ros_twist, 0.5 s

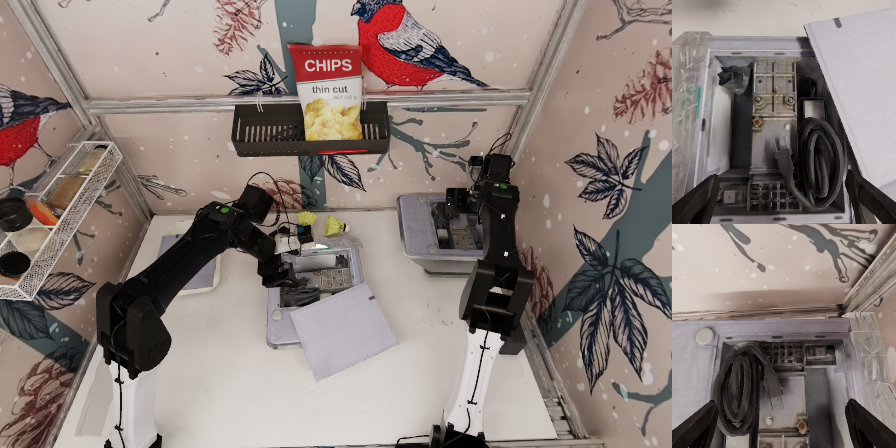R 583 -461 188, 67 -5 -74, -7 -100 0, 89. L 382 7 185, 4 -59 -81, -100 -7 0, 89. Camera -125 -85 900, 67 -1 -74, -3 -100 -1

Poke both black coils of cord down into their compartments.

right_twist: {linear: {x: 0.014, y: 0.004, z: -0.064}, angular: {x: -0.05, y: 0.09, z: 0.00}}
right_gripper: {position: 0.089}
left_twist: {linear: {x: 0.011, y: -0.012, z: -0.061}, angular: {x: -0.07, y: -0.01, z: -0.02}}
left_gripper: {position: 0.089}
